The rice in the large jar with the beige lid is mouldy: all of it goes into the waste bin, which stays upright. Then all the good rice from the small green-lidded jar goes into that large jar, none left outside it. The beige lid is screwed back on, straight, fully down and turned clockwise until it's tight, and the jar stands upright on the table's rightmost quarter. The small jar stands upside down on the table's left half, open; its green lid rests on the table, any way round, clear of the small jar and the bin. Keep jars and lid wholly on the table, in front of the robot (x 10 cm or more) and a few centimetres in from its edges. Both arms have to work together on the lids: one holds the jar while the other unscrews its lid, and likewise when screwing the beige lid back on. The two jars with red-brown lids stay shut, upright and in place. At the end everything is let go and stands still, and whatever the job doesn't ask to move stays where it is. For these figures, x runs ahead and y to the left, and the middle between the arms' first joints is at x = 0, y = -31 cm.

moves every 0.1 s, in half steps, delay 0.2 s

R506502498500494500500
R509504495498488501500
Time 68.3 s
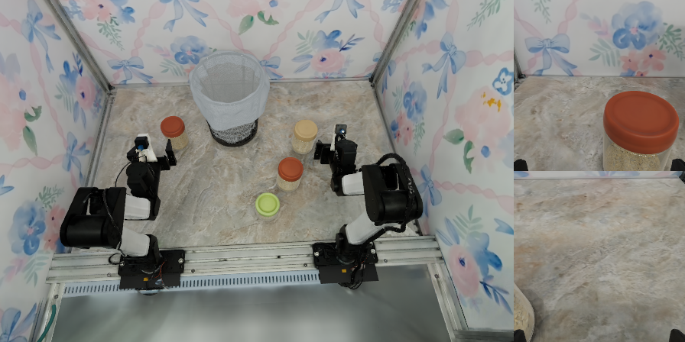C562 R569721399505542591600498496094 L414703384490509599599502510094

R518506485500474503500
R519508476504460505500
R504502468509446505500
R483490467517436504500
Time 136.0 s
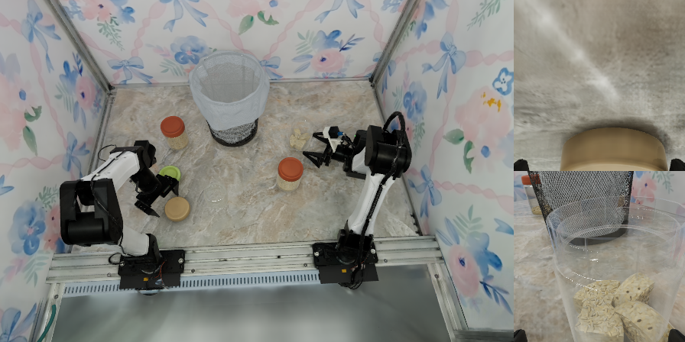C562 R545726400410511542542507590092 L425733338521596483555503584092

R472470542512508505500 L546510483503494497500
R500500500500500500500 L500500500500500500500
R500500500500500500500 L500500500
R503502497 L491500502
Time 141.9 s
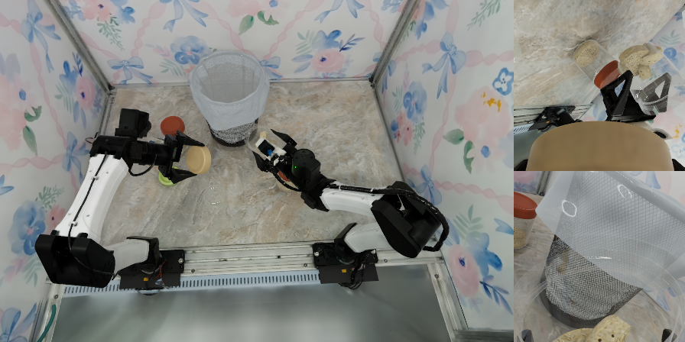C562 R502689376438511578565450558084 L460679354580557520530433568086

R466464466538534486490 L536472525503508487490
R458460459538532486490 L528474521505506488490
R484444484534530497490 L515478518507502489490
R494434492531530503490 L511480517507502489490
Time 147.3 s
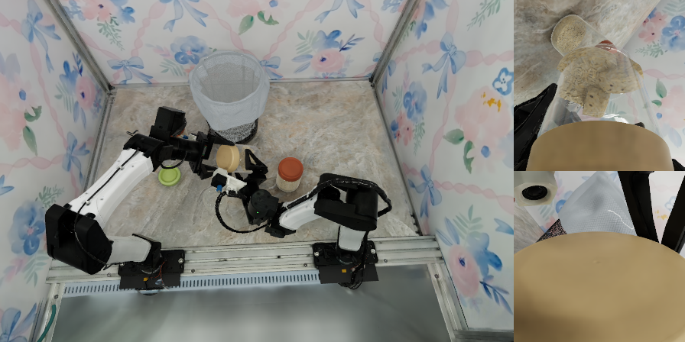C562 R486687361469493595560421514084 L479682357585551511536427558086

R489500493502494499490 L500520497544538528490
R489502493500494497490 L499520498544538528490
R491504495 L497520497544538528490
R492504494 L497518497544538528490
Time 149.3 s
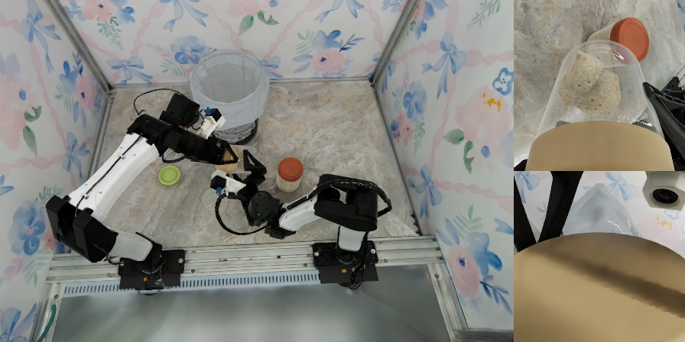C562 R485686359466491594562423515084 L478681354565575511571444458086

R500508503 L496516508545540525490
R500506503 L496516508545538525490
R498506501 L496516508542538522490
R497506503 L494516508541538521490
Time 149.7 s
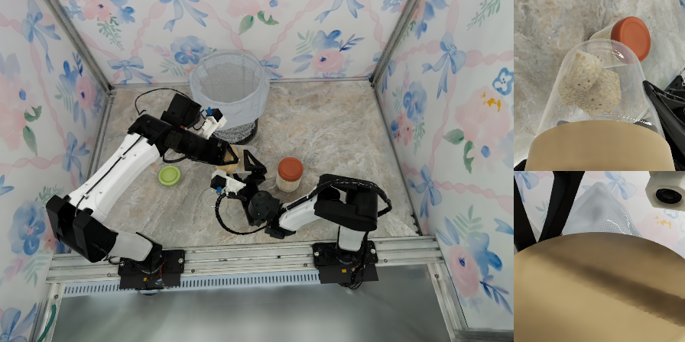C562 R485686360467492594562423515084 L479681354564576512572446456086

R494506499 L491514508537538519490
R494504499 L491512508535536517490
R495504497 L490512506534536516490
R493502495 L490510506533536514490
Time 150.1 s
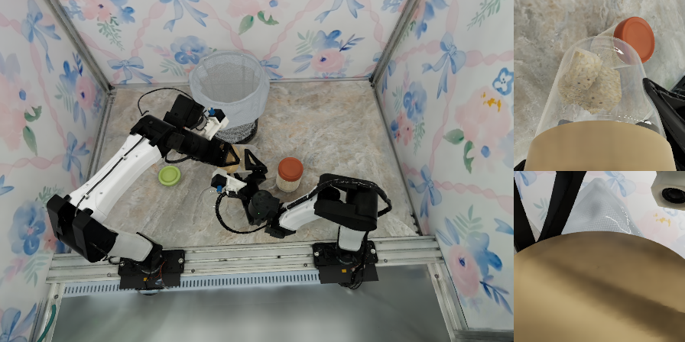C562 R486686360468492594562423514084 L479681354562577513573449454086

R493502495 L490508506532534513490
R495500497 L490506506532532513490
R495500497 L491504508530530511490
R495498497 L491504508527528511490
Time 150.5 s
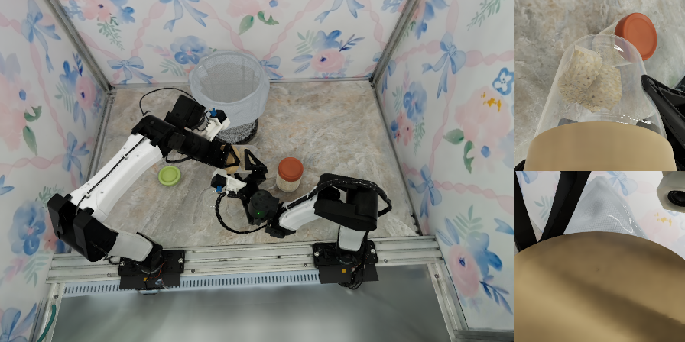C562 R486687360468493594561422515084 L479682354561578513572452450086

R497498497 L492502509522522508490
R502494499 L496496511517512502490
R504494499 L497496513513508500490
R504494499 L497496513513508500490
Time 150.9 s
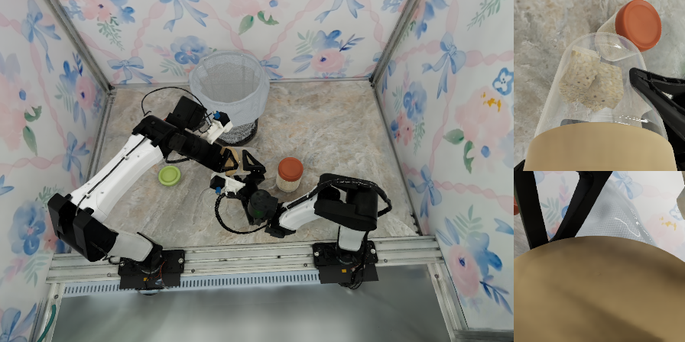C562 R484688360466494594559421516083 L479683353559580512569459440086

R504494499 L497496513513508500490
R504494499 L499496508510508502490
R504494499 L499496506505508503490
R504494499 L500496500504506505490
R504496499 L500498500501506504490
R504496499 L500498500501506504514
R504496499 L500498500501506504508
R504496499 L502496499498504504505
R516484507500510516490 L511490491480488491500
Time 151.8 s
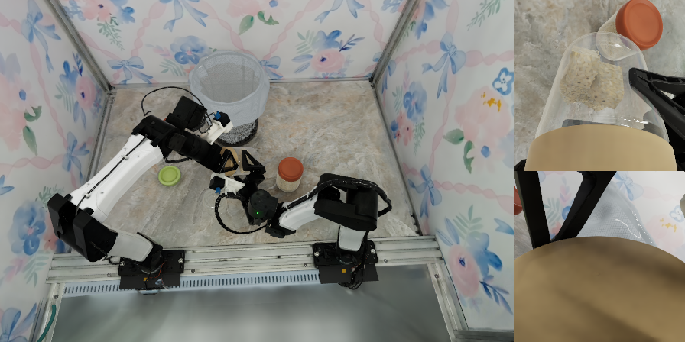C562 R483688360463495593555418517082 L478684353556581514567465435090

R522478510500514521490 L512488490474480485500
R522478510500514521490 L514488488473478483500
R520480509500514518490 L512488490474478485500
R518482509498512517490 L511490488474480485500
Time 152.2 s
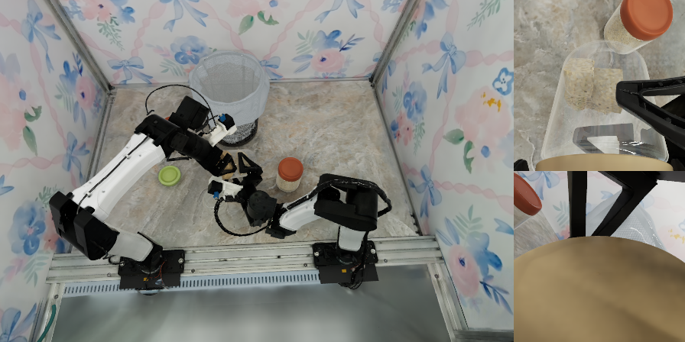C562 R482690359460496591552416519082 L477684354553584515563473428092

R514490507499510511490 L507496489477482488500
R509494505498506507490 L504500489480484491500
R507498505498506504490 L479482481485486494500
R504500505 L457466473489488496500
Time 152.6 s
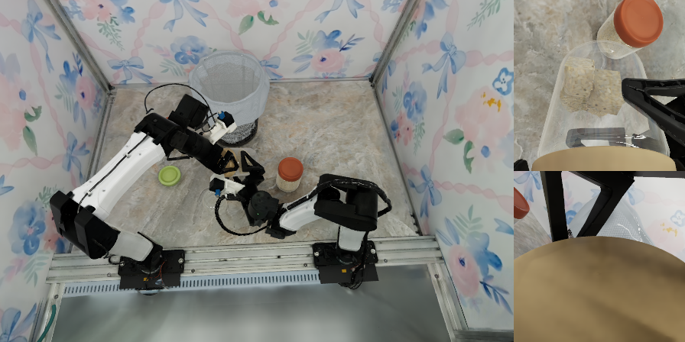C562 R483687359463493593558420517082 L479683354556582513565466432092

R504502505 L436448465493490498500
R508508506 L435448466497492503500
R520514512499506496490 L424452490507484502500
R527514517500506497490 L422464519513476500500
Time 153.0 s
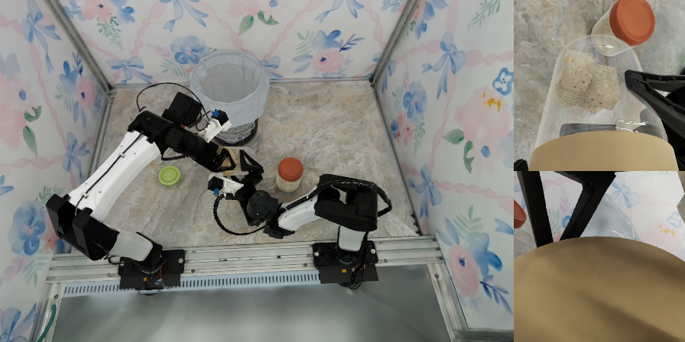C562 R482685359463491592561422517082 L475679352559580510566460437093

R519514513 L442478517510480499500
R529506525503496500490 L453478519512480495500
R539500535505494503490 L453476521515478493500
R554492543506492508490 L454474520515480493500
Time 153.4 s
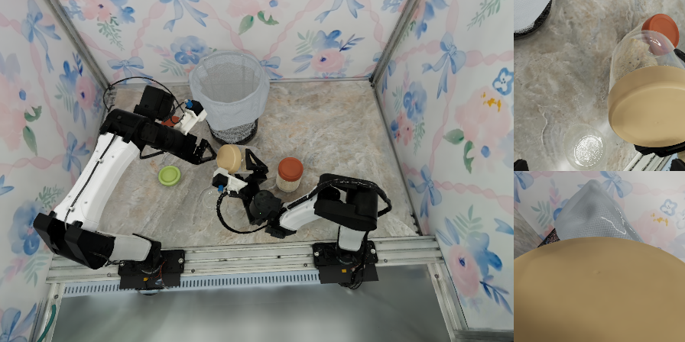C562 R487685361468490594564425514083 L462674356555580524576465445093

R557478543509490514490 L462476516515482493500
R555470540510486515490 L476482512512488493500
R529476522508484509490 L490488506509494492500
R526480522506484508490 L502492499506498495500
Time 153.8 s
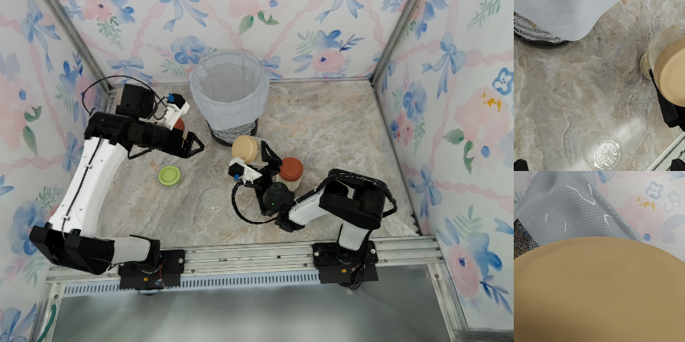C562 R499684369474486596570429509083 L453671361551578536582467453093

R529484525504484507490 L510494494505504493500
R518492519504484502490 L514494491503504495500
R529492528501488504490 L512494490503504495500
R530496532497486505490 L512494490503504495500
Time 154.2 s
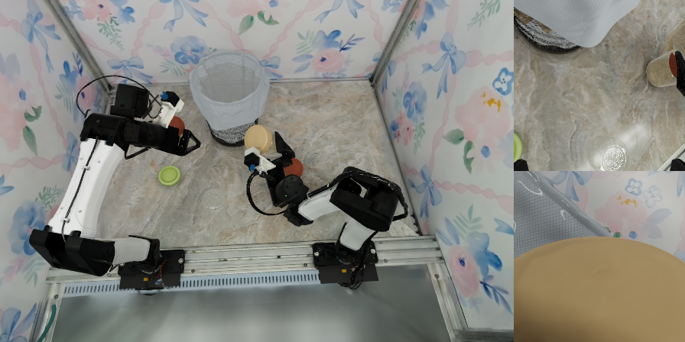C562 R508680374476480595577437507083 L451671362550577539583468455093

R516500523496484501490 L512494490503504495500
R526504531490486501490 L510494494501504494500
R524514535486484502490 L510496497
R533524546478484502490 L509498498
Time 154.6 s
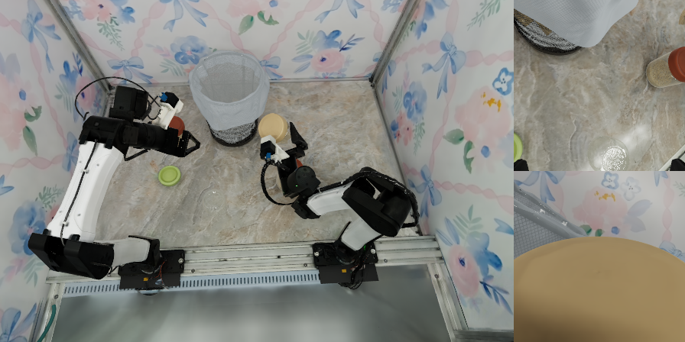C562 R516675380480477595583445504083 L451670362551576540583469454093

R542532553474486506490 L507500499
R538542552470484507490 L506500501
R534546553468482508490
R532548554468480511490
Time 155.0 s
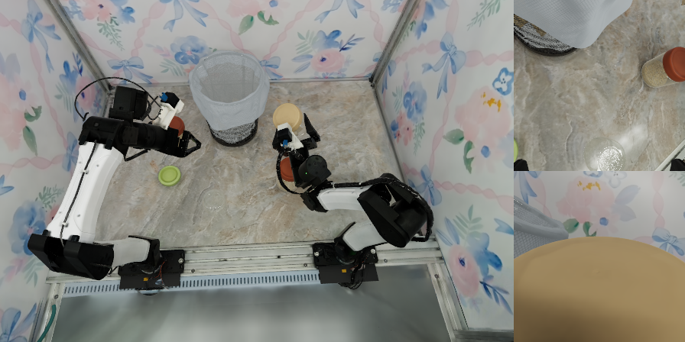C562 R527674388483480596588453506083 L452670361553575540582467453093

R532544554470480514490
R532544551474480516490
R530546548476478518490
R528552549477478516490
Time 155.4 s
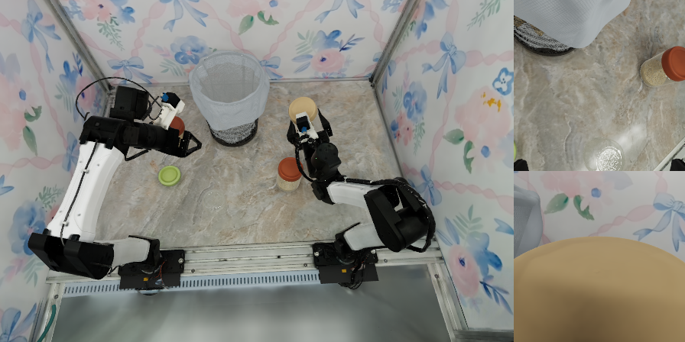C562 R538679396485490598592463510083 L452670361553575539582467453093

R527560551477476514490
R527560551480476514490
R527556548485474513490
R528546547490474513490
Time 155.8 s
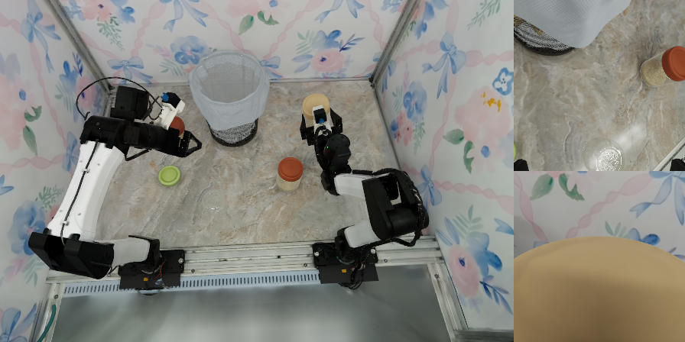C562 R549686404484497599595474515083 L452670361553575539582467453093

R529540544496474514490
R530536542497472513490
R529536541499472511490
R531536540499472511490
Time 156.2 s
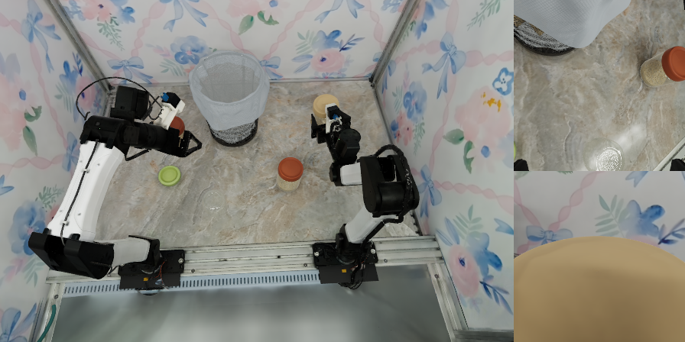C562 R559695412481503598597484520083 L452670361553575539582467453093

R532540538499472511490
R534544537496472511490
R537548535493472511490
R536550530492472512490
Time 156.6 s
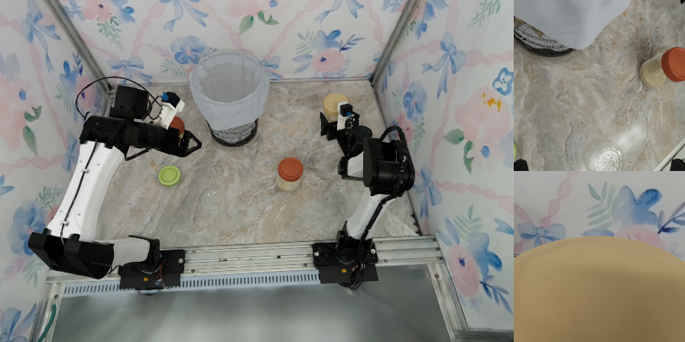C562 R568702420475503597597492525083 L452670362553575539582467453093

R536554527492472512490
R527564519491474511490
R516574513491476508490
R498576501491480505490
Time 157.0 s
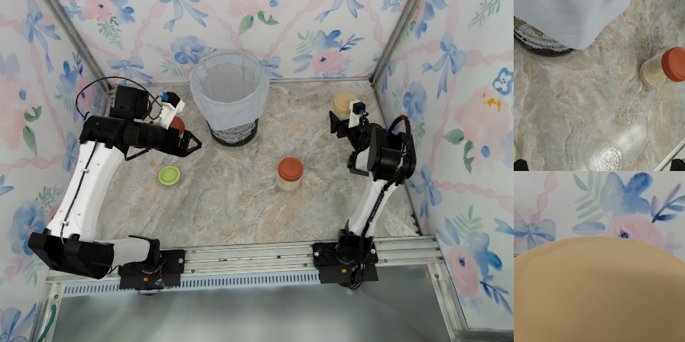C562 R578708426470502595595499530083 L452670362553575539582467453093

R486574496494482502490
R484558493496486501490
R488542495499488498490
R491526495500490497490
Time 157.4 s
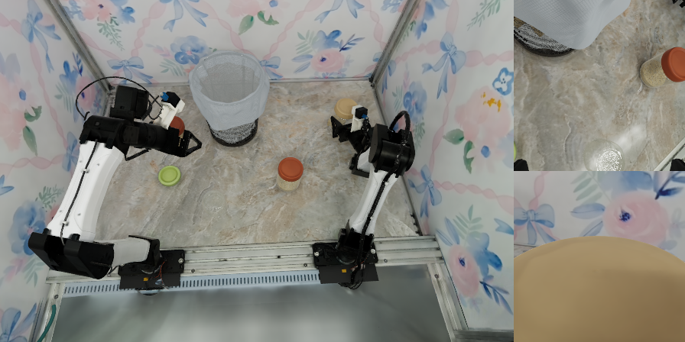C562 R580718428465504594594504534083 L452670362553575539582467453093

R489518496500490497490
R491518495497490497490
R491522495494490499490
R491524495493490498490
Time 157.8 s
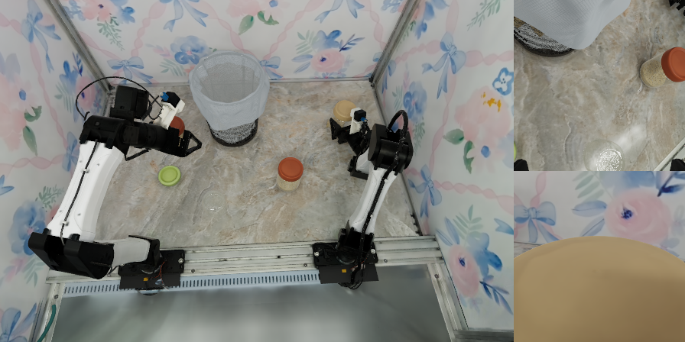C562 R580720428465502594594503535083 L452670362553575539582467453093

R491524495493490498490
R493524495493492498514
R496524495494494499511
R500518497494498499509
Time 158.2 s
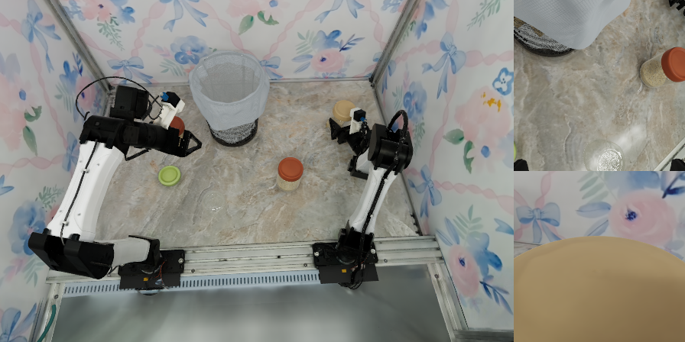C562 R579720428462502593593503538083 L452670362553575539582467453093

R500518497494500499500
R500516497494500499500
R500514497
R501514494493500501500
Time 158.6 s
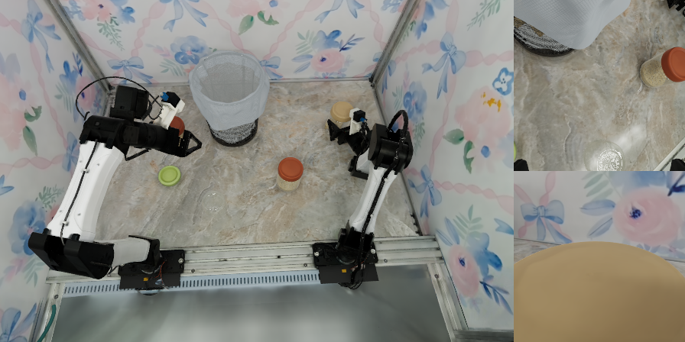C562 R579721428461502592592502539092 L452670361553575539582467453093

R504510492
R509506477
R515500464494502499500
R517494449493500498500
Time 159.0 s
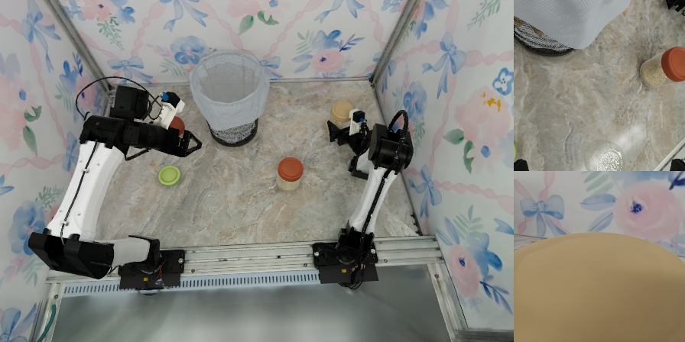C562 R579722427460504592592503540092 L452670361553575539582467453093

R519478445496500495500
R520462446499498493500
R517458452502498493500
R512466456502496493500
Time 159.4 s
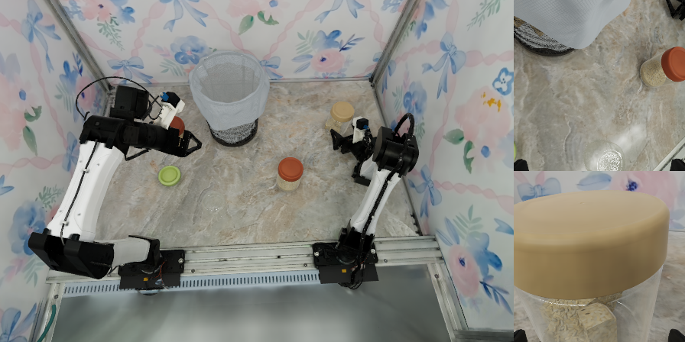C562 R583726419462511592592506538092 L452670361553575539582467453093

R505476465501496494500
R501480470499496496500
R501478476
R502476477
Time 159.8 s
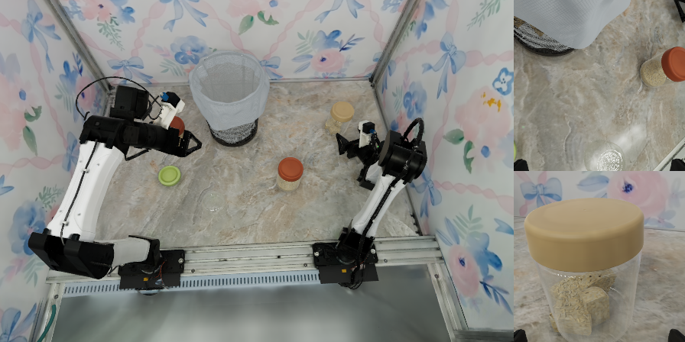C562 R586724413462513592593504537092 L452670361553575539582467453093

R503476479
R502478480
R500478482503498497500
R500476484
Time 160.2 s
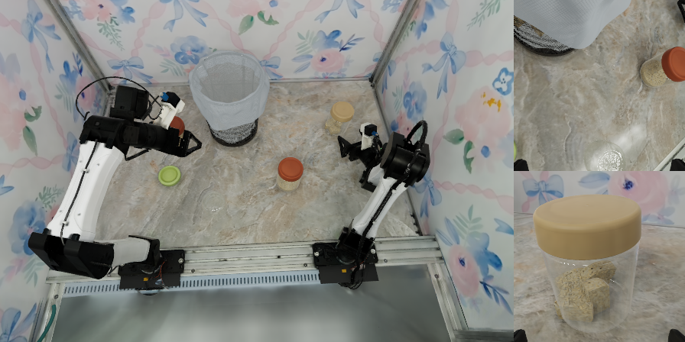C562 R587723410462514591592504538092 L452670361553575539582467453093

R498476486
R498476491
R496478493
R496478495
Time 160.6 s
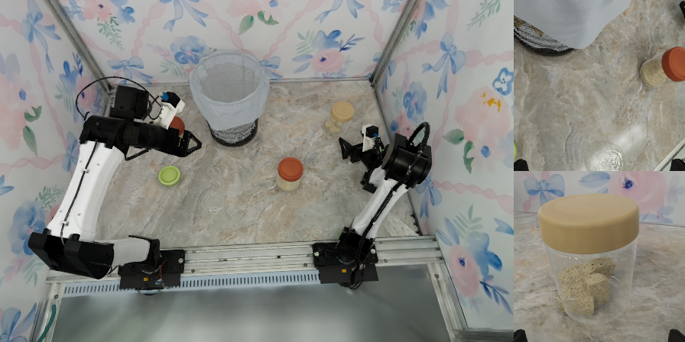C562 R588723408462514591592504538092 L452670361553575539582467453093

R496478495
R496478495
R496478495
R497480497
R499490498
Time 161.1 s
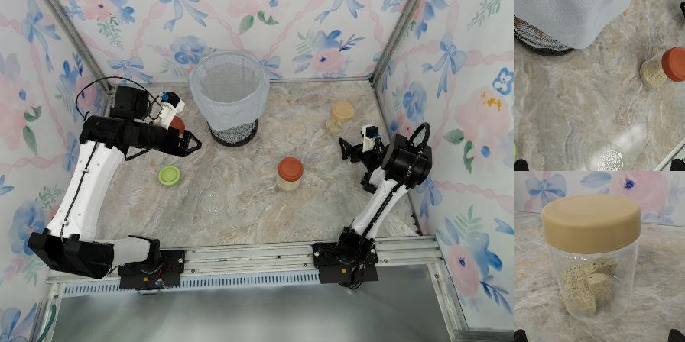C562 R588722407462514591592504538092 L452670361553575539582467453093

hold
hold
hold
hold
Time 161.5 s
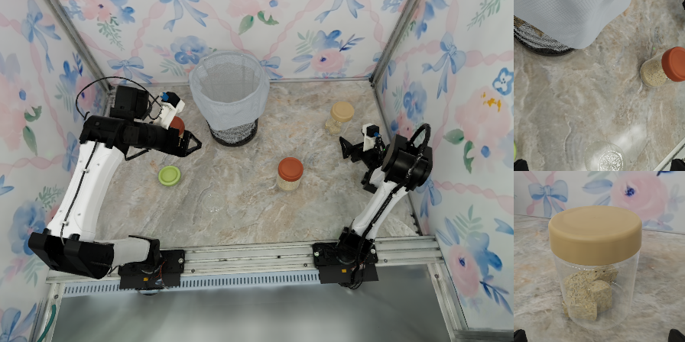C562 R587720407461513591592502539092 L452670361553575539582467453093

hold
hold
hold
hold
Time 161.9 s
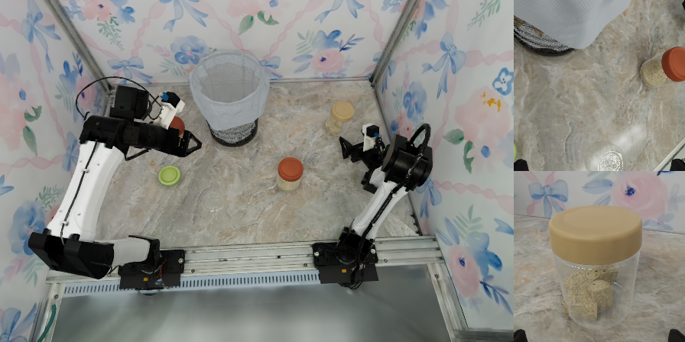C562 R587720407461513591592503539092 L452670361553575539582467453093

hold
hold
hold
hold
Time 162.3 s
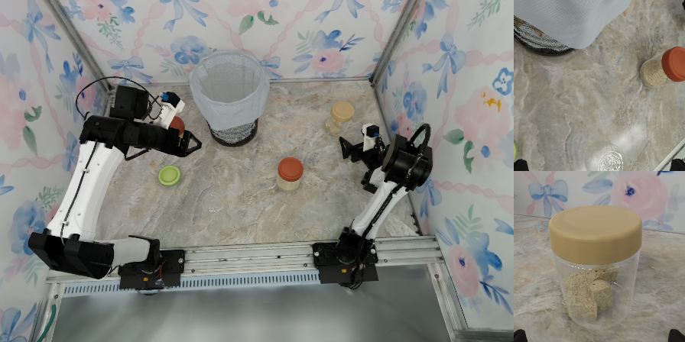C562 R587720407461513591592503539092 L452670361553575539582467453093

hold
hold
hold
hold
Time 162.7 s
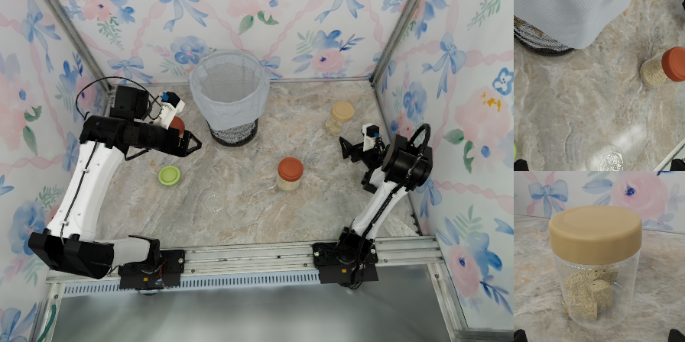C562 R587720407461513591592503539092 L452670361553575539582467453093

done
